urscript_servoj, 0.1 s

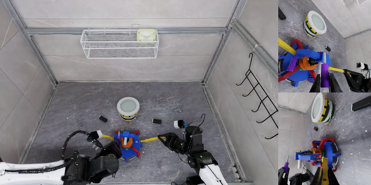R joints 10 40 20 -15 -37 49, 218 -168 142, 54 69 -47, -3 -55 -84, 11. L joints -81 65 43 -21 -51 -89, 176 39 197, 83 -33 -44, 11 -68 73, 12. Camera -120 -51 885, 65 -1 -76, -2 -100 0
servoj([0.1739, 0.6937, 0.3504, -0.2645, -0.6390, 0.8471]) # right
rq_move(225) # right
servoj([-1.4208, 1.1339, 0.7468, -0.3596, -0.8909, -1.5586]) # left
rq_move(220) # left

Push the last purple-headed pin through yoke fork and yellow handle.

rq_move(255) # right
servoj([-1.5103, 1.1888, 0.8138, -0.2196, -0.9895, -1.5597]) # left
rq_move(255) # left
